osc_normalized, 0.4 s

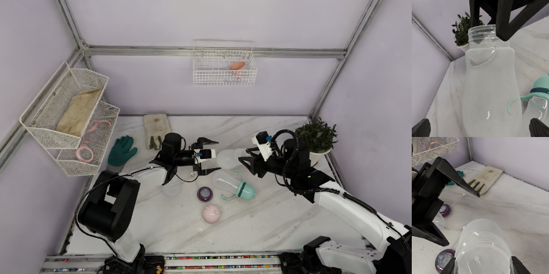R 307 -85 234, 59 73 -36, 75 -65 -9, 48. L 333 17 197, 20 -96 -19, -86 -8 -51, 90. Camera -143 82 870, 65 -3 -76, -2 -100 2

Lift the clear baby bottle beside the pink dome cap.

[0.008, 0.003, 0.000, 0.009, 0.007, -0.005, 0.08, 0.000, 0.000, 0.000, 0.000, 0.000, 0.000, -0.93]
